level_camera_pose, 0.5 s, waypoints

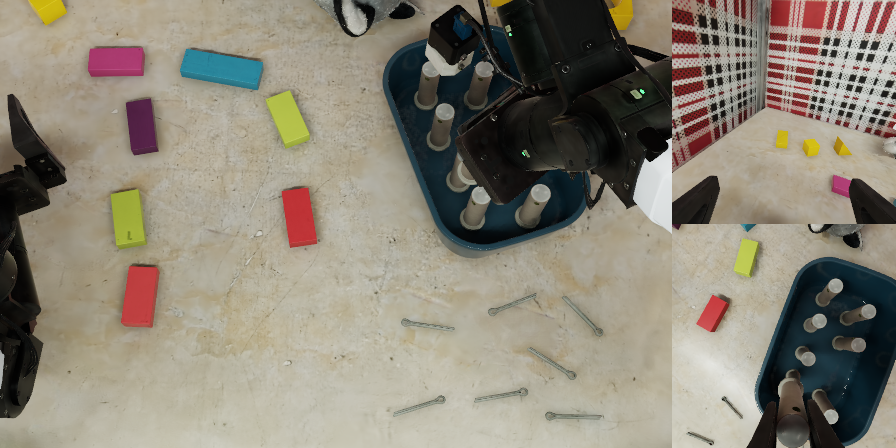R 125 688 339, -28 89 35, 78 0 63, 20. L -343 703 367, -33 2 95, 94 -8 33, 90. Camera 853, 0 93 36, 100 0 0
R531672335472589535578500563020 L414676342467502595594492533090

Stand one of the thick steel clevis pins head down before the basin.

R507672313452587510518498598000
